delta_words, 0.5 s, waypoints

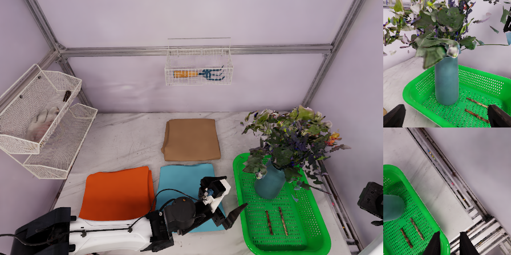R 454 532 200, 32 83 45, 81 1 -59, 19. L 105 578 247, 86 8 51, 51 0 -86, 92. Camera 807, -2 75 66, 100 3 0

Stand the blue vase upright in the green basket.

R right 0 open 1 L left 17 down 2 near 9 tipleft 1 open 1
